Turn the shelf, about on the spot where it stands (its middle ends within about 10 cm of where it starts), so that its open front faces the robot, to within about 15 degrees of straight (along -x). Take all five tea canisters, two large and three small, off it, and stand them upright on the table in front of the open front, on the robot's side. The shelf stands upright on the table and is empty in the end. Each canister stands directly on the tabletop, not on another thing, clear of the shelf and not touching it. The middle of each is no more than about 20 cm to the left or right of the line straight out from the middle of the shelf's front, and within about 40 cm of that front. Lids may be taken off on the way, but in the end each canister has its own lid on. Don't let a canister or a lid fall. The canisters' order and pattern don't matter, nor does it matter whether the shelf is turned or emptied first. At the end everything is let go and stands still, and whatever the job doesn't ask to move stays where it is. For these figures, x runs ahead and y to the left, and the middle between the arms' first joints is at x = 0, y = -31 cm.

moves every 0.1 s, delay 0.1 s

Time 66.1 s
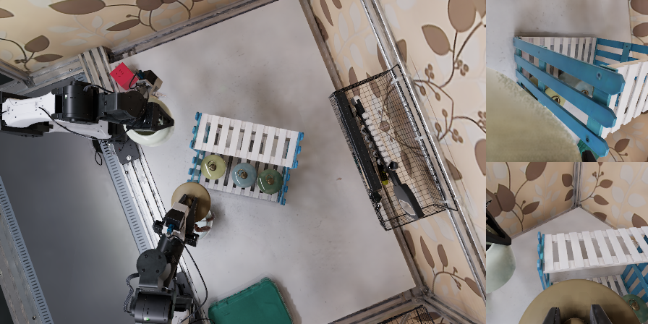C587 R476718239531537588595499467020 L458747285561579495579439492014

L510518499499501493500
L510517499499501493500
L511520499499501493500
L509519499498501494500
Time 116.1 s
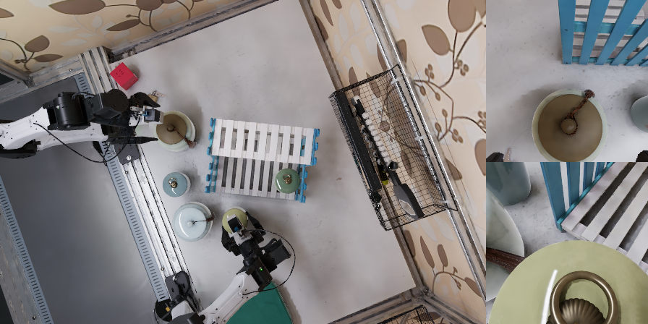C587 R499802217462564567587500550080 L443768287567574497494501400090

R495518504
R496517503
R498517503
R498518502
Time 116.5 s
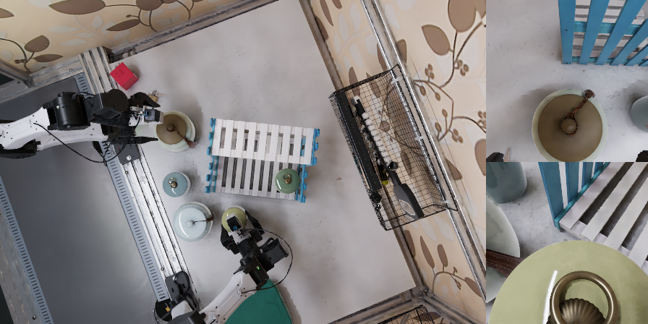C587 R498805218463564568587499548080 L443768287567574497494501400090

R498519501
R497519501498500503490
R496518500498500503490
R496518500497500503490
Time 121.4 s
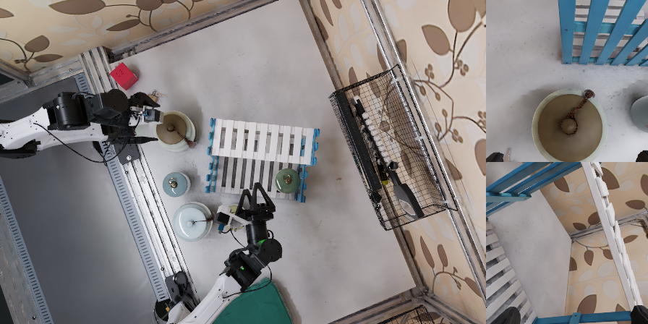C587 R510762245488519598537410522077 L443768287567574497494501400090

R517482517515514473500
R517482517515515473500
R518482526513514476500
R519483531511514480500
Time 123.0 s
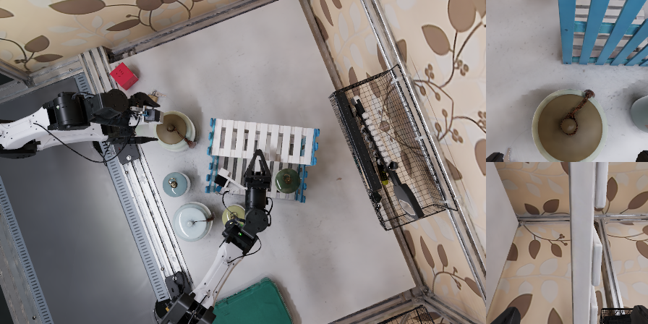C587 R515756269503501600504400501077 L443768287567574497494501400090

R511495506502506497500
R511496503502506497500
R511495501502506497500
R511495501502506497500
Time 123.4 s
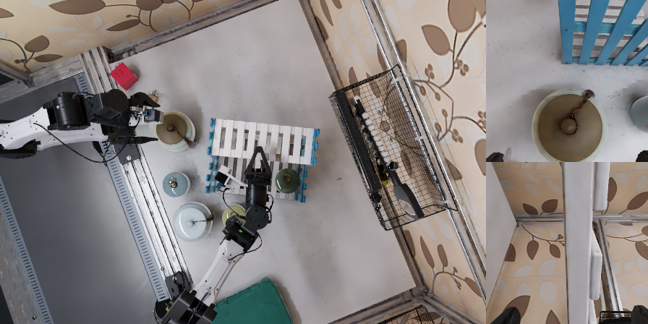C587 R515756270503501600503400501077 L443768287567574497494501400090

R511495501502506497500
R511495501502506497500
R509496501502505497500
R506496500502504498500
R504496500502502498500
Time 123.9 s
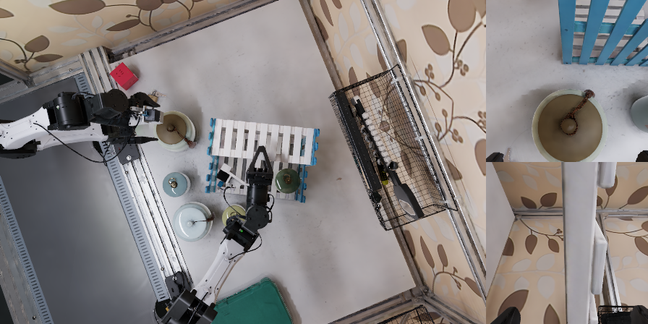C587 R517756271507501600502400500077 L443768287567574497494501400090

R501496500
R500497500
hold
hold
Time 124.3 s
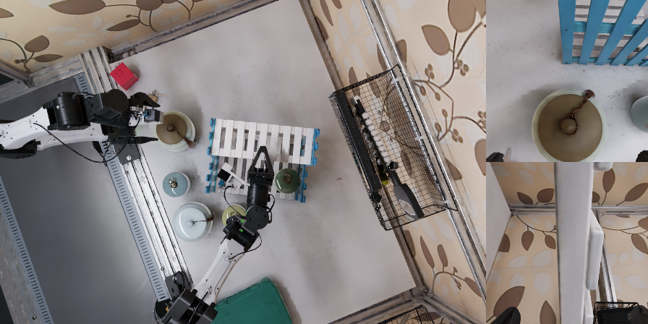C587 R518755271509499600500400499077 L443768287567574497494501400090

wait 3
R499503500
R499506500
R500506500499500501460
R500506499499500501460
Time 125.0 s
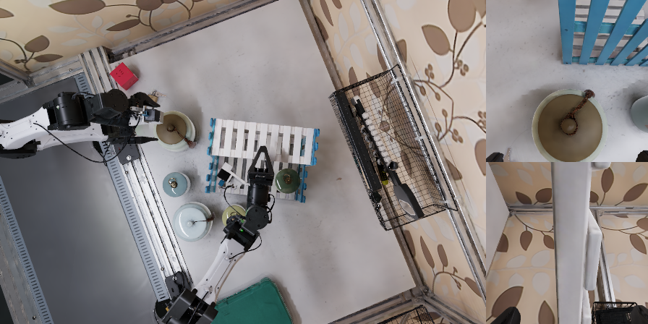C587 R518755271509498600500400498058 L443768287567574497494501400090

R499505499499500501460
R499505499499500501462
R499504499499500501471
R499503499500500501490
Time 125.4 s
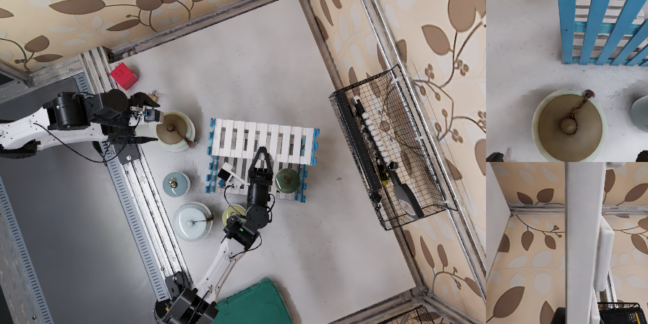C587 R518755271509499600500400499011 L443768287567574497494501400090

R499503498500500501489
R499503499500500501489
R501503500500503501490
R503503501499506501490
R506503502499512501490
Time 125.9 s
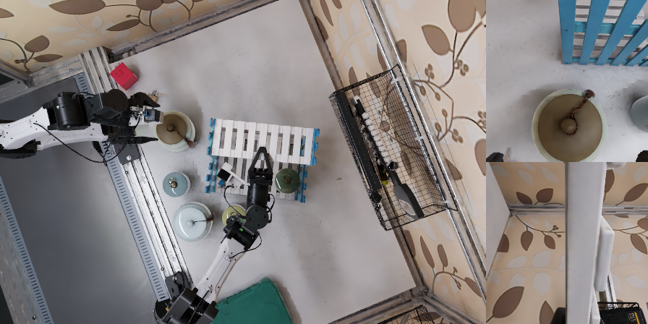C587 R518755271509498600500400498011 L443768287567574497494501400090

R509503503499517501490
R513503503499522501490
R516503502499525501490
R519503500498527501490
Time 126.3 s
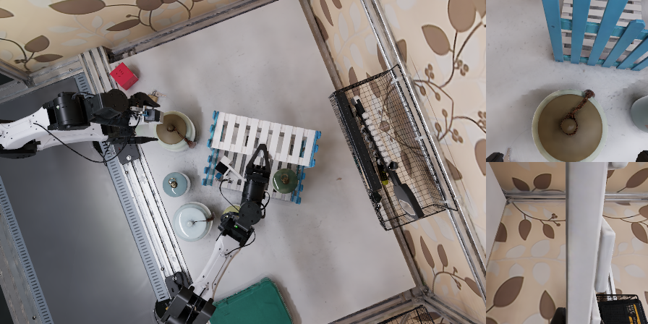C587 R518755273521498598500400498011 L443768287567574497494501400090

R522503499498528501490
R524503498498529501490
R526503498498529501490
R526503497498530500490
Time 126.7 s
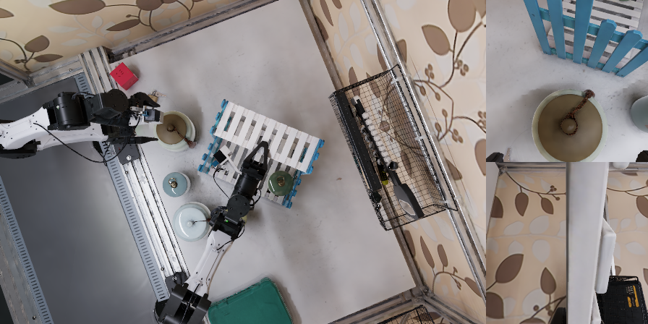C587 R521755275543498590499400498011 L443768287567574497494501400090

R526503496498530501490
R525503495498530501490
R525503494498530501490
R524503493497531501490
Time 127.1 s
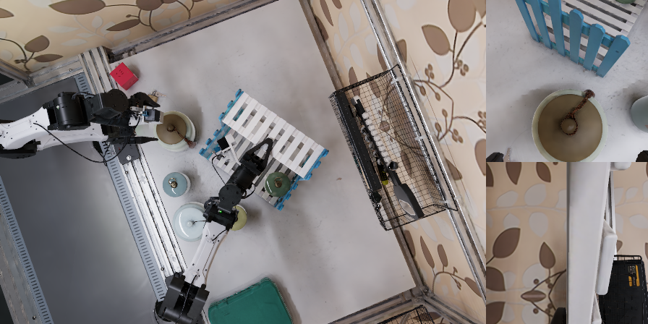C587 R524755277560497580499400497011 L443768287567574497494501400090

R522503492497531501490
R521503491497530501490
R520503490497530501490
R518503489497529501490
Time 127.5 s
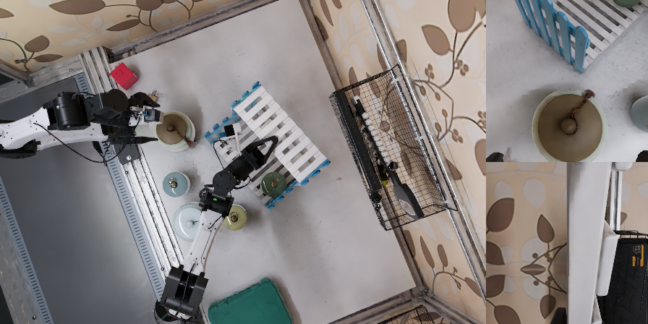C587 R529755278577497563498400498011 L443768287567574497494501400090

R517503489497528501490
R514503489497524501490
R511503489497521501490
R508503490497515501490
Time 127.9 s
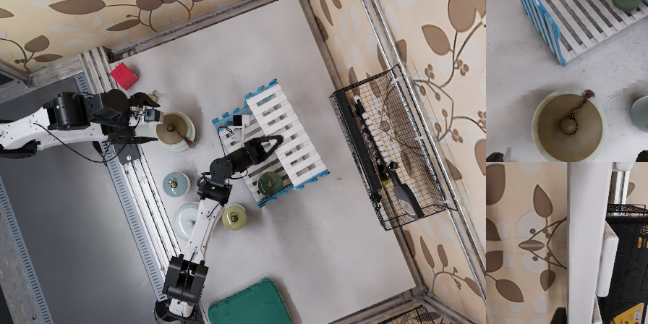C587 R532755278589497546497400498011 L443768287567574497494501400090

R506503491497511501490
R505503492497508501490
R505503493497506501490
R505503494497506501490
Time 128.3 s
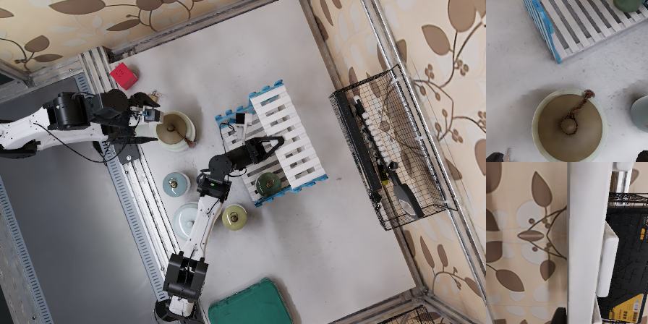C587 R533755277592497540497400498011 L443768287567574497494501400090

R504503494497506501490
R504502494497505501490
R503502495497504501490
R503502497497502500490
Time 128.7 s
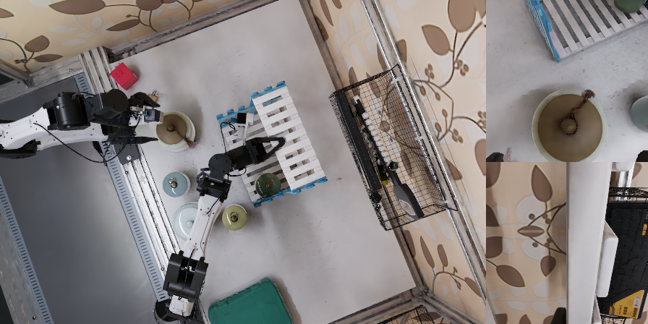C587 R534755276593497537498400499011 L443768287567574497494501400090

R502502498497501500490
R501502499
R500502500
R500502500
hold
R499502501
R499502501
R499502500
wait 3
R500502500498500500540
R500502500498500500540
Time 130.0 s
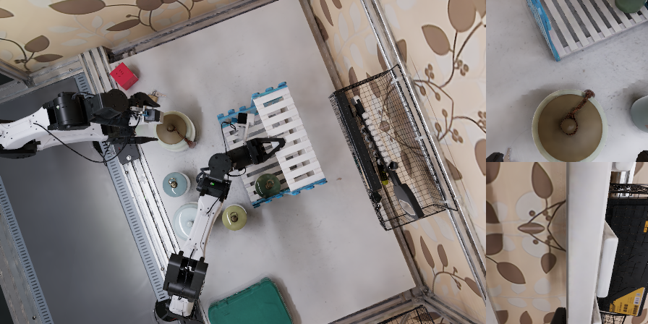C587 R534756276594498535498400501016 L443768287567574497494501400090

R499500501501499500540
R499494503507498500528
R499492503509497500522
R499491503509497500509
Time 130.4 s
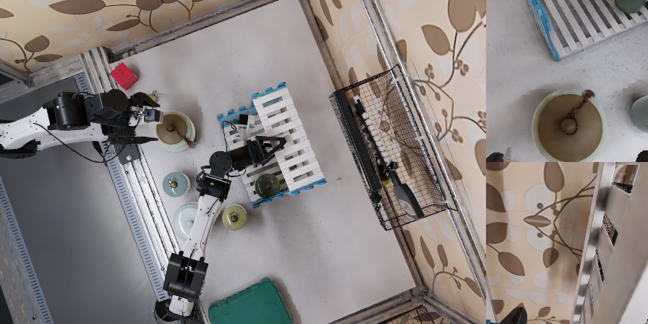C587 R534758275594501534498400510072 L443768287567574497494501400090

R499492503509498500500
R498492503507498500500
R499494502505498500500
R489495498
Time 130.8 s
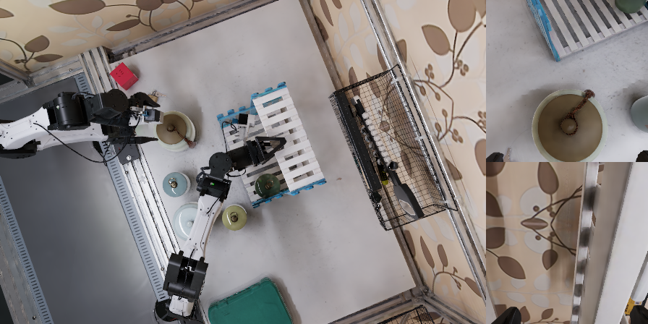C587 R534757275594499535498400503076 L443768287567574497494501400090

R478495493
R468494487
R458484483
R462473473504500499500
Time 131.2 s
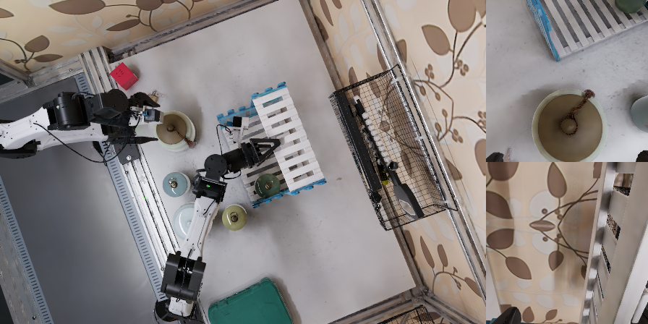C587 R528761274593501537499400505076 L443768287567574497494501400090

R470470462504501499500
R485475466504502499500
R496478463503501499500
R501482462502499499500
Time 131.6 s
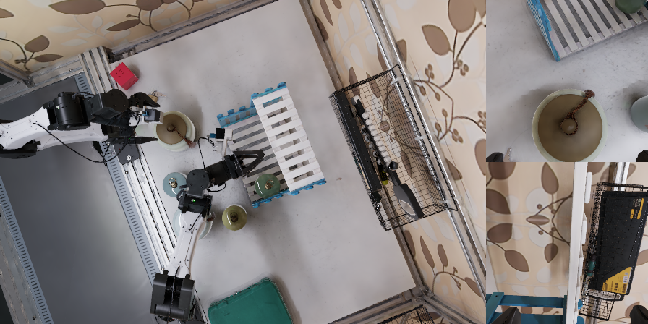C587 R519754265592499539498400502076 L443768287567574497494501400090

R503486459500498500500
R504482458501496500500 L508501497500503500500
R506482457502495500500 L516502493500506500500
R505489457500493500500 L522502491500508500500
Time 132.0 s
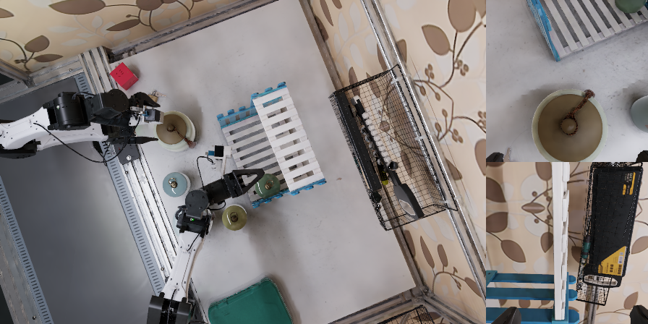C587 R520750251591499541498400500076 L444768286566575495492501400090

R505495459498491500500 L532503488501511499500
R504500460498490501500 L539503487501512497500
R503502462497489501500 L543503485501513496500
R502504464497488501500 L545502483500514494500
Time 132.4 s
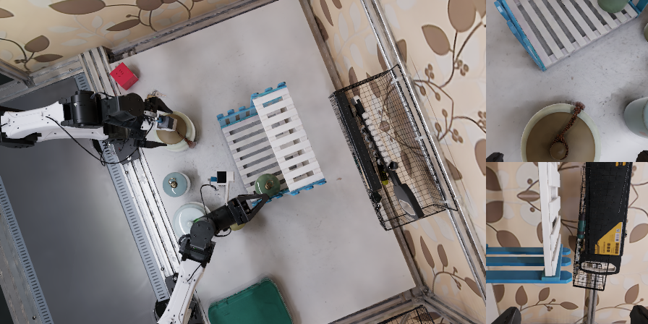C587 R522749237589498546499400499076 L452770283563577488482500402090

R501505465497487501500 L546500480500516493500
R501507465497486501500 L547499477499518492500
R498506479497489501500 L535497482500514492500
R497506483497489501500 L535495481499515490500
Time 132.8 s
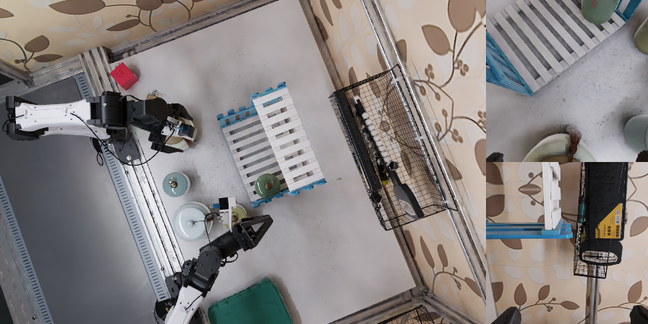C587 R525749223584498553499400498076 L465773279560577479470498405090

R497507484496489502500 L536493478499516489500
R498510476495488502500 L542495474498518489500
R499506482496491502500 L532495479498514491500
R496506490497491502500 L534493479498514489500
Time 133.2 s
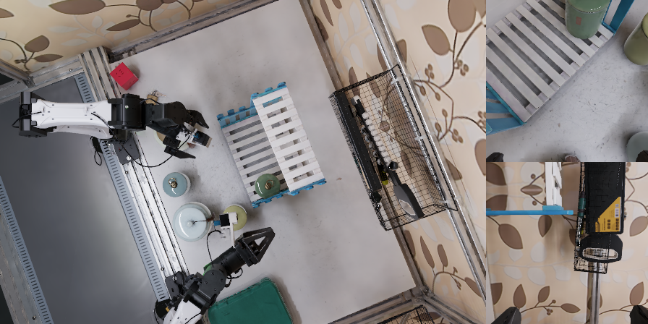C587 R526748213580498560499400498076 L476778273558576470457497410090

R495509495496491502500 L536490477497515486500
R497511491496492502500 L543495472496518486500
R498507491497495502500 L533494478497514489500
R496505497497496502500 L534492477496514488500
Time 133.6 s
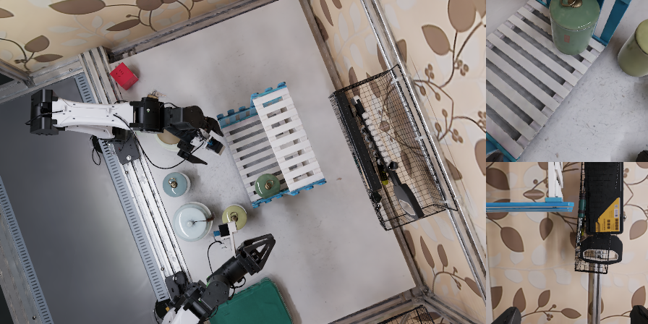C587 R525749211576499565499400499076 L484781269558572462448496414090

R496506502497497502500 L537490476496515486500
R498506501497498501500 L543496472495517486500
R499505500 L532496477496514489500
R499504500 L531496477495514488500
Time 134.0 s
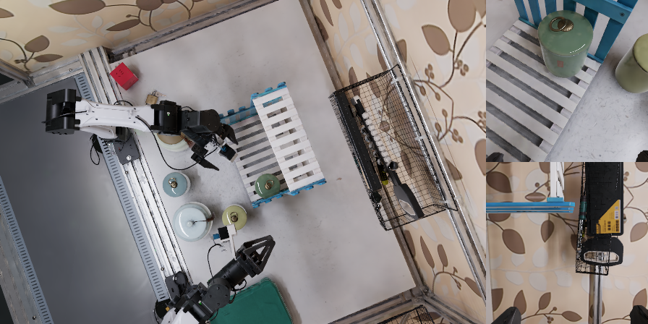C587 R525750211574500567500400499076 L493784264557568453439496421090

R499504500 L534494475494515486500
R499503499 L539498472494517486500
R500502499 L530498476495514489500
L526496480496512489500
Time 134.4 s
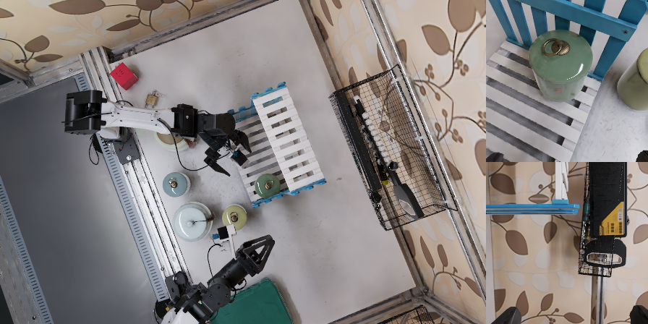C587 R525751211574501567501400501076 L504790259554562443430495428090

L524494483496511489500
L524496483496511490500
L521500485496510492500
L516499486497509493500
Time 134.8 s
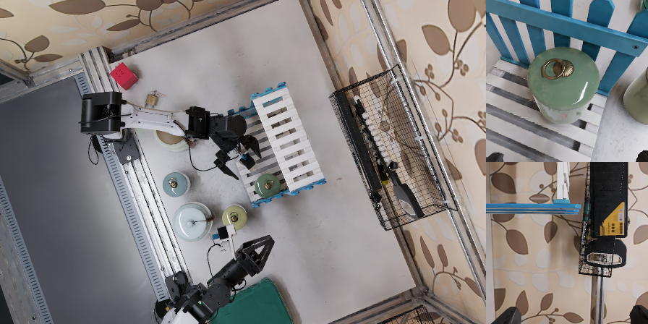C587 R525751211574502567501400501076 L510792256553558438426496433090

L511494489498508493500
L509494491498506493500
L508496493498506494500
L509499495499505495500
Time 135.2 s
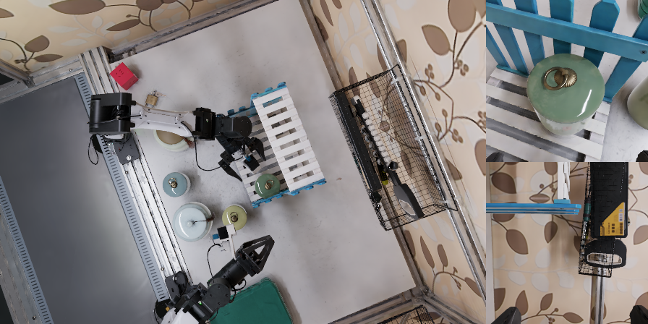C587 R525751211574502567501400502076 L512793255553555435424497435090

L509502495499505496500
L509501496499504496500
L508499496499504495500
L506496496499504496500
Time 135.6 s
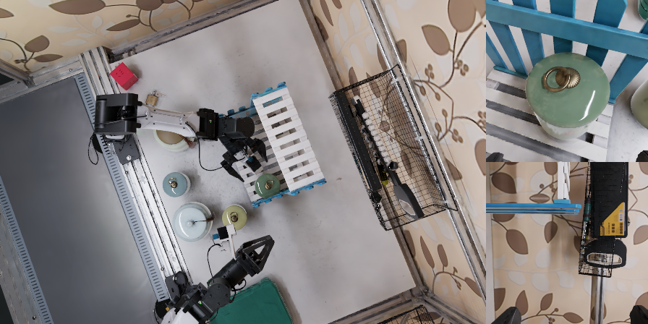C587 R525751211574502567501400502076 L514795255551555435423497437090

L505494497499503496500
L505494497499503496500
L504495497499503496500
L504495497499503496500
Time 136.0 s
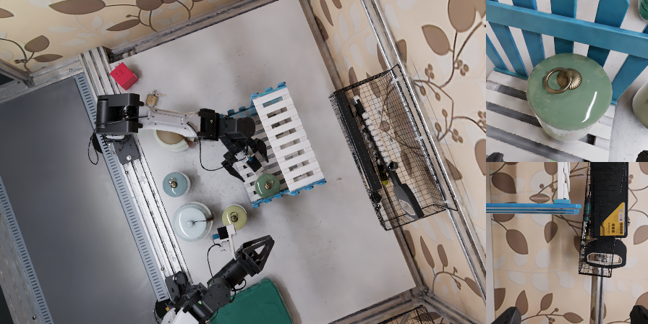C587 R525751211574502567501400502076 L514795255552555434422498437090

L503496498499503497500
L503497499
L501498499
hold
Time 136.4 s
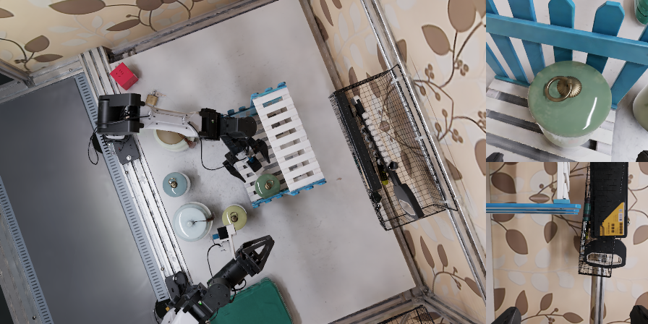C587 R525751211574501567501400502076 L515794254552553433421499439090

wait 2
L504505495
L509510489
L514515483
L516516480
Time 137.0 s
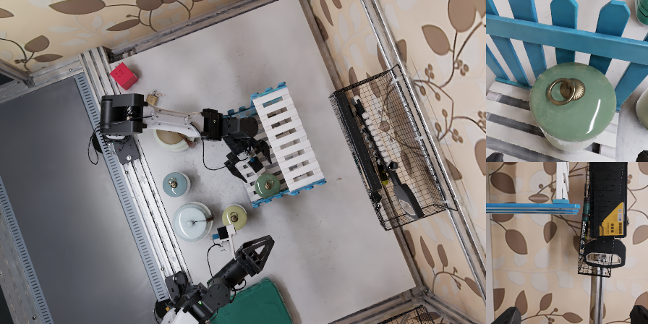C587 R525751211574501567500400501076 L517796253551552432420500440090

L516514479
L517512482501497500500
L517511484501496500500
L517511486501496500500
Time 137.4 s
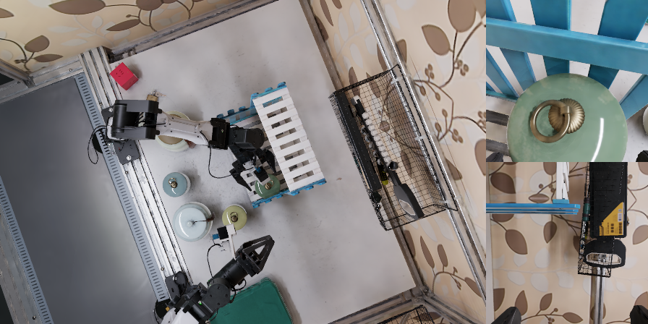C587 R525751211574501567500400501076 L521801246549552431419499442090

L514509489501496500500
L511508491501496500500
L508504495500496501500
L506502497500496501500
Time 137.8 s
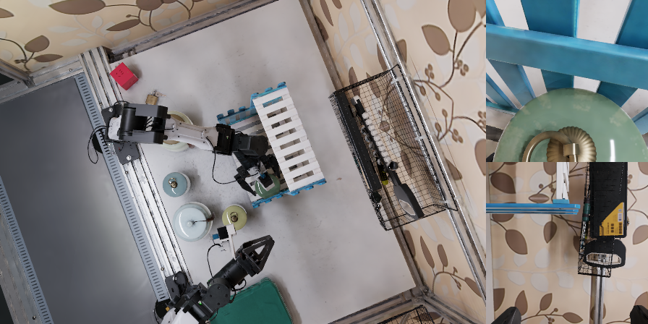C587 R525751211574501567500400501076 L524804243550552431419500441090

L504501499500496501460
L503502499501497501460
L503502499501497501460
L502502499501497501460
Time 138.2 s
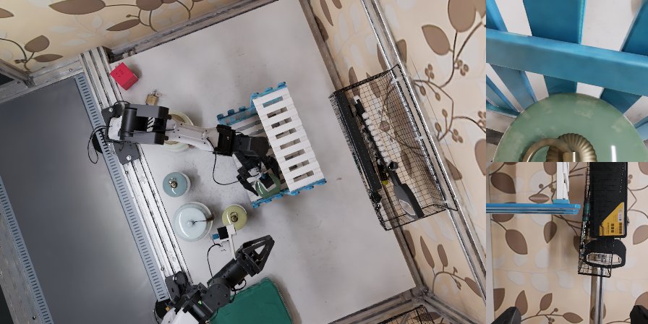C587 R525751211574501567500400501076 L525804242551552431420500441080

L502502500501497501460
L498497502
L494491505
L489484509
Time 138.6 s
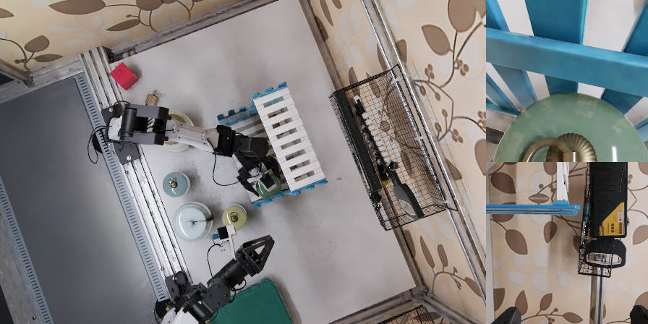C587 R525751211574501567500400501076 L525804242551552432421499439080

L484476512
L485477511
L489478507
L495479505499501496490
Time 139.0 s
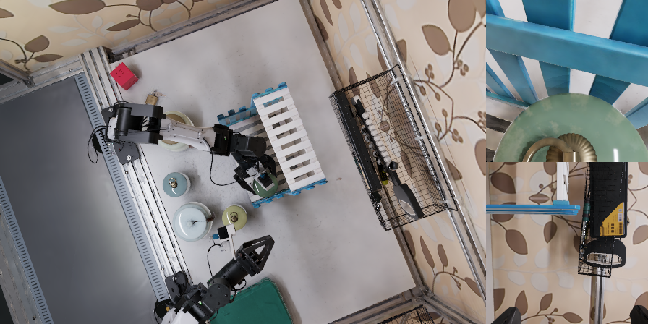C587 R525751211574501567500400501076 L522803244550556434422497438080

L497478504499502495490
L497478504499502495490
L498479503498502494490
L500481500498502494490
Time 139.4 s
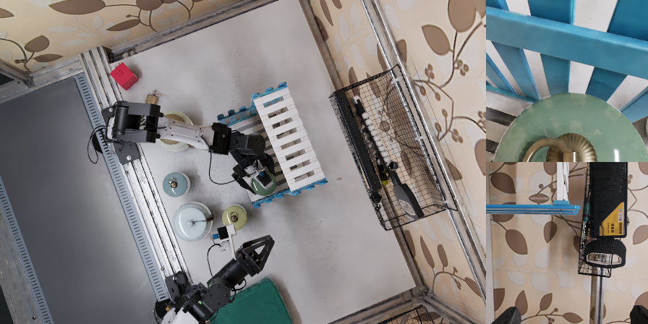C587 R525751211574501567500400501076 L521802245550557435422497437080

L500488497498503496490
L501493495498503497490
L501497496498502498490
L502497497
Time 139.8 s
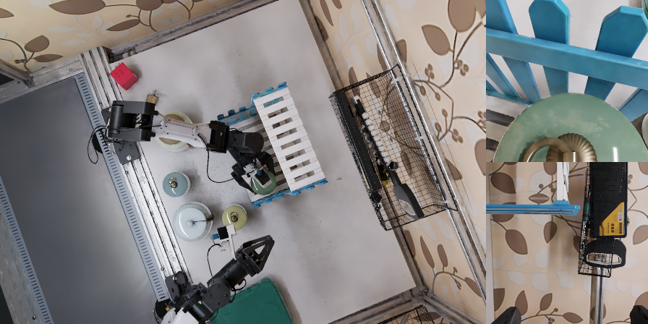C587 R525751211574501567500400501076 L520798245551554433421499439080

L502498498
hold
hold
hold
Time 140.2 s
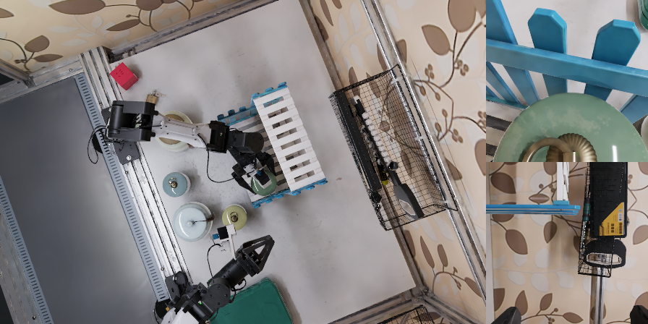C587 R525751211574501567500400501076 L521797245551553432421500439080

L500502500
L500502500
L500502500
L500502500
L500502500
L500502500
hold
L491499502
L481495504
L467490507
L460481509
L470478508
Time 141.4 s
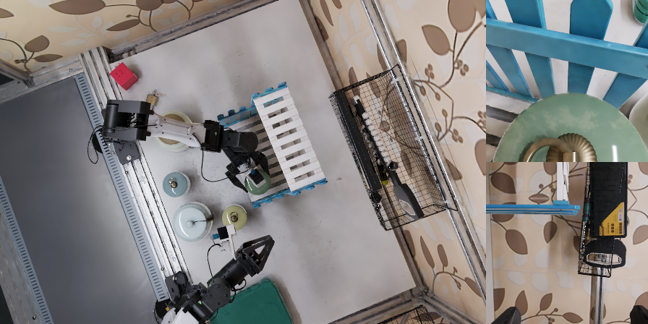C587 R525751211574501567500400501076 L512797246550554433421498439080

L468482505500502498490
L463490502500504500490
L463498501501505502490
L462503495501510502490
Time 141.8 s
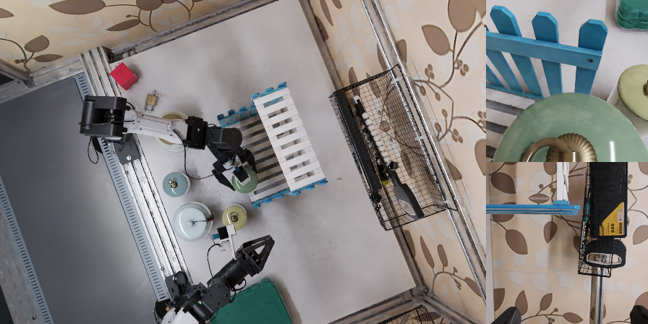C587 R525751211574501567500400501076 L504792247551552432420500440080

L461507489501514500490
L463511488501513501490
L463519488501515502490
L468521487500515501490
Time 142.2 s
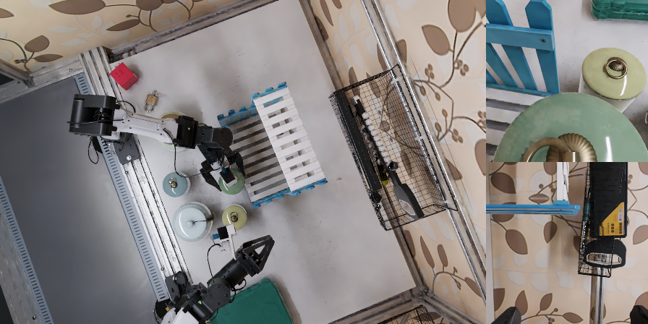C587 R525751211574501567500400501076 L495794245544553428415500447080

L472522488500515500490
L478524491500512500490
L485524492500509500490
L489524494500507501490
